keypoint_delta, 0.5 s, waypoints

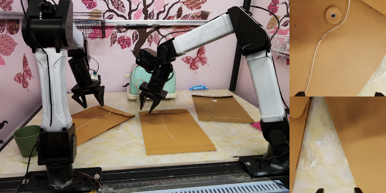R 7 306 712, -34 94 10, 91 35 -24, 33. L -210 305 751, 21 97 12, 96 -19 -19, 72. Camera 399, 0 34 94, 100 0 0

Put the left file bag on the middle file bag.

R379537501483488513474497479 L377528565504494443527500516
